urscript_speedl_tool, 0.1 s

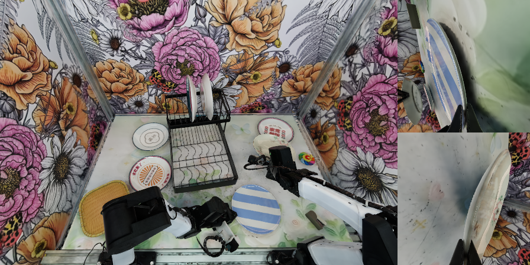R 328 692 413, 22 69 69, 27 -72 64, 5. L 142 771 221, 77 58 25, -55 81 -19, 6. Camera 794, 0 76 65, 100 0 0

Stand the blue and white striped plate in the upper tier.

speedl(in_tool([0.008, 0.006, -0.003, -0.03, 0.01, 0.02]), a=5) # right
rq_move(255) # right
speedl(in_tool([0.018, -0.012, 0.001, 0.04, 0.05, 0.02]), a=5) # left
rq_move(255) # left
